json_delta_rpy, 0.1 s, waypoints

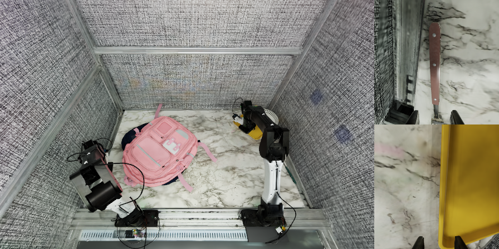R 501 -339 59, 19 -27 -94, 59 -73 33, 29. L 194 514 61, -5 25 -97, 17 -95 -25, 30. Camera -127 65 886, 64 0 -77, 0 -100 0

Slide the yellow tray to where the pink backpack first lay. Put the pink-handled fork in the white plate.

{"right": {"position": {"x": 5.7, "y": -9.0, "z": -22.5}, "rotation": {"roll": 0.0, "pitch": 0.1, "yaw": 0.2}, "grip": 0.31}, "left": {"position": {"x": -0.5, "y": 7.0, "z": -22.6}, "rotation": {"roll": -0.7, "pitch": 0.3, "yaw": -0.1}}}
